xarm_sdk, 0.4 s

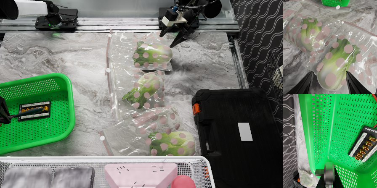R 527 -314 154, 31 22 -93, -88 -32 -37, 11. L 203 221 142, 46 -63 -63, -82 -58 -2, 62. Camera 677 113 716, -38 0 -92, 1 100 0
right.set_servo_cartesian([526.8, -314.2, 153.8, -158.5, 5.5, -68.0])
right.set_gripper_position(99)
left.set_servo_cartesian([203.3, 221.5, 141.6, -178.6, -50.9, -55.9])
left.set_gripper_position(564)

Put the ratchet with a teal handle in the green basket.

right.set_servo_cartesian([525.6, -328.2, 86.0, -168.1, 6.9, -73.6])
right.set_gripper_position(0)
left.set_servo_cartesian([200.2, 219.7, 138.7, -180.8, -50.5, -54.7])
left.set_gripper_position(573)
